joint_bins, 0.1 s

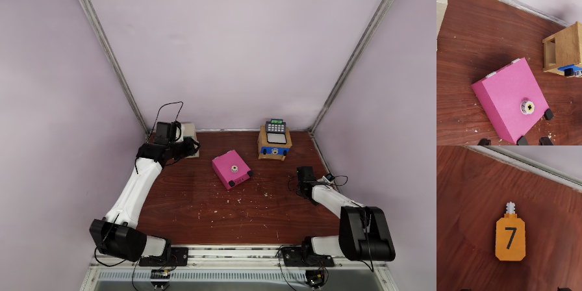R joints 1 79 36 -24 40 56, 266 -415 54, 28 -65 -71, -91 -41 2, 58. L joints -12 80 85 -47 19 -30, 368 174 289, 61 -46 -65, -4 -83 55, 35. Camera -112 59 873, 64 1 -77, 0 -100 -2

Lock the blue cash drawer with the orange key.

127 129 128 131 128 126 154 128 128 128 128 128 128 95
